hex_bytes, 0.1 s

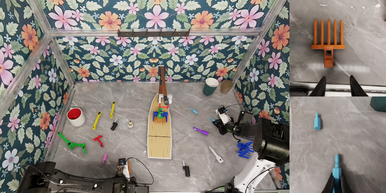R 426 887 517, -41 63 66, 85 0 52, 12. L -81 849 177, 2 90 43, 99 -7 12, 41. Camera 900, 0 78 63, 100 0 0

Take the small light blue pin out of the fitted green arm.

800800800800800800FF87FF8077FA8008008008F5
